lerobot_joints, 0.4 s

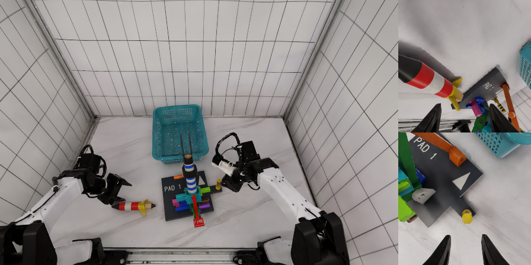R joints 16 75 52 -43 -19 -37, 268 -169 128, 27 42 -87, 84 -54 -1, 37. L joints 4 71 42 -48 29 -60, 232 237 95, 22 -48 -85, 82 -39 43, 55. Camera -123 -60 886, 65 0 -76, 0 -100 0
{"right_j1.pos": 16.0, "right_j2.pos": 74.8, "right_j3.pos": 52.4, "right_j4.pos": -43.5, "right_j5.pos": -19.5, "right_j6.pos": -36.9, "right_grip.pos": 40, "left_j1.pos": 3.8, "left_j2.pos": 70.8, "left_j3.pos": 42.3, "left_j4.pos": -48.0, "left_j5.pos": 29.2, "left_j6.pos": -60.0, "left_grip.pos": 59}

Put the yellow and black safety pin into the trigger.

{"right_j1.pos": 15.7, "right_j2.pos": 74.8, "right_j3.pos": 52.2, "right_j4.pos": -42.9, "right_j5.pos": -19.5, "right_j6.pos": -37.2, "right_grip.pos": 41, "left_j1.pos": 5.5, "left_j2.pos": 74.8, "left_j3.pos": 43.3, "left_j4.pos": -53.3, "left_j5.pos": 21.7, "left_j6.pos": -73.1, "left_grip.pos": 59}
